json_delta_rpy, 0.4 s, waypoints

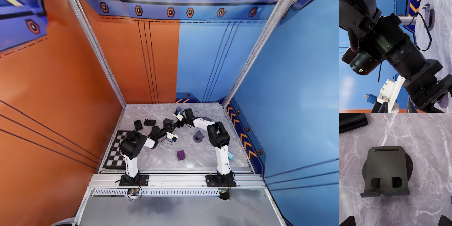R 480 -6 53, 37 67 -64, 86 -50 -3, 81. L 368 15 147, 56 -83 -1, -1 1 -100, 18. Camera -114 55 885, 64 0 -76, 0 -100 0

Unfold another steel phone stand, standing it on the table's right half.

{"right": {"position": {"x": -3.4, "y": 8.3, "z": -9.3}, "rotation": {"roll": 0.0, "pitch": -0.5, "yaw": 2.3}}, "left": {"position": {"x": 0.0, "y": 0.0, "z": 0.2}, "rotation": {"roll": -0.1, "pitch": -0.1, "yaw": 0.0}, "grip": 0.19}}
